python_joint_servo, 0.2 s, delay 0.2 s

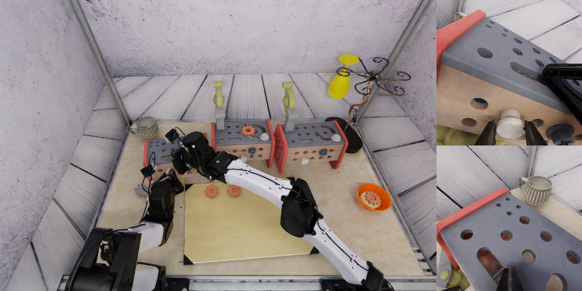R joints 56 149 140 -18 0 1, 407 280 168, 52 72 -45, 81 -59 0, 0. L joints -7 75 12 47 -15 -33, 352 297 124, 96 11 -25, 22 -86 47, 26. Camera -125 94 848, 65 2 -76, 1 -100 -2
right.servo_j([0.982, 2.601, 2.443, -0.318, -0.003, 0.014])
right.gripper.move(0.000)
left.servo_j([-0.128, 1.317, 0.215, 0.815, -0.255, -0.576])
left.gripper.move(0.026)

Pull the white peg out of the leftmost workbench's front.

right.servo_j([0.968, 2.630, 2.433, -0.333, 0.033, 0.014])
left.servo_j([-0.142, 1.277, 0.163, 0.793, -0.236, -0.596])
left.gripper.move(0.010)
